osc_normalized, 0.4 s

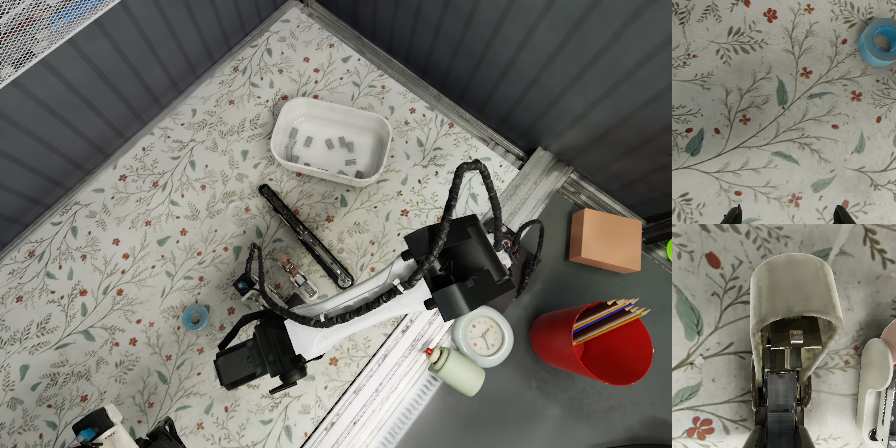R 229 33 34, 31 -13 -94, -8 -99 10, 12. L 245 295 129, 48 -10 -87, -21 -98 0, 47. Camera 139 -8 760, 18 -21 -96, -76 -65 0

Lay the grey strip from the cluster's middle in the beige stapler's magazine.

[-0.024, 0.004, -0.004, 0.000, 0.000, 0.000, 0.82, 0.000, 0.000, 0.000, 0.000, 0.000, 0.000, 0.01]
